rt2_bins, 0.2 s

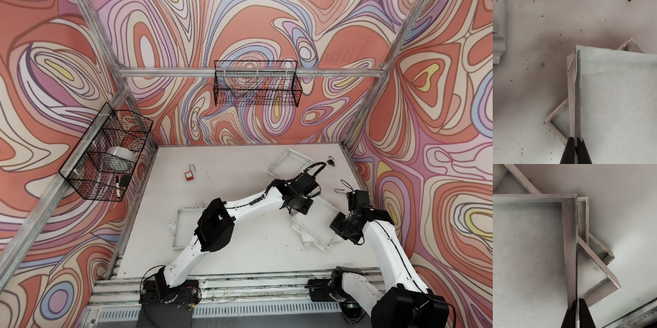R 187 -334 95, 22 -1 -98, -66 -74 -15, 4. L 298 -212 109, 29 -47 -83, -66 -73 18, 4. Camera -118 37 871, 64 -1 -77, -1 -100 1

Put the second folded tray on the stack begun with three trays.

0 127 127 125 128 128 128 255 128 128 125 128 128 128 255
